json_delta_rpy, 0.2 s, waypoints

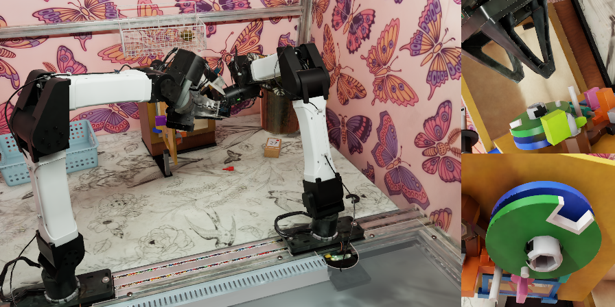R 420 -91 204, 6 95 -30, 98 0 22, 53. L 307 -44 265, 80 -27 -53, -44 33 -83, 82. Camera -685 148 715, 82 -26 -51, -30 -95 0

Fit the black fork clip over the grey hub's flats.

{"right": {"position": {"x": -27.0, "y": -25.7, "z": 7.2}, "rotation": {"roll": 0.5, "pitch": 7.7, "yaw": -6.5}, "grip": 0.55}, "left": {"position": {"x": 0.1, "y": 0.1, "z": 0.3}, "rotation": {"roll": -0.1, "pitch": -0.1, "yaw": 0.1}, "grip": 0.87}}
